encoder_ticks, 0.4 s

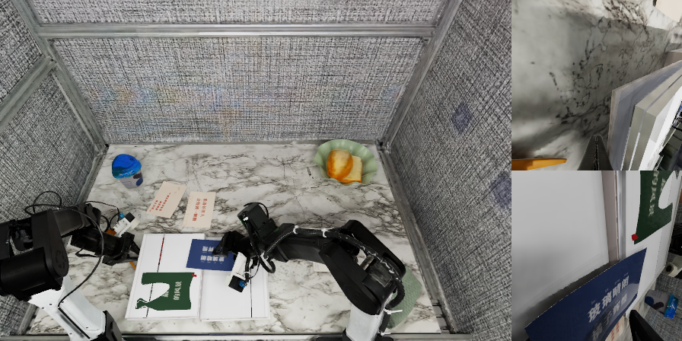R joints 43 102 52 -2 -31 -118, 238 41 58, 3 73 -68, 12 68 73, 64. L joints 22 104 54 -56 37 25, 250 294 31, 1 -64 -77, 3 -77 64, 0. Camera -124 -53 888, 64 0 -77, 0 -100 0
2542,3213,2637,2029,1690,709,64,2296,3236,2661,1411,2464,2328,0

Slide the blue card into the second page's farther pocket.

2553,3219,2735,1882,1831,735,64,2296,3236,2661,1413,2464,2330,0
